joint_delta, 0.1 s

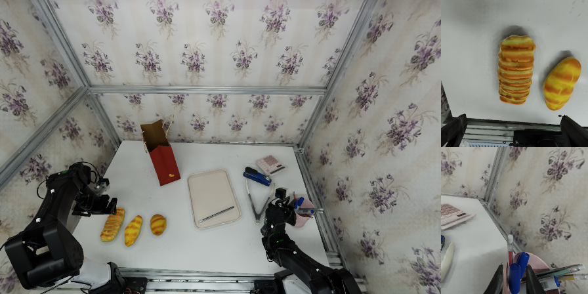R joints 15 65 11 42 58 -15, 286 -362 160, 75 -65 -10, -57 -72 40, 24. L joints 24 88 72 -75 0 22, 233 407 129, -2 0 -100, 4 -100 0, 94. Camera -87 -67 873, 68 0 -73, 1 -100 1

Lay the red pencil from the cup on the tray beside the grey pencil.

R457541514540445482501 L500500500500500500501
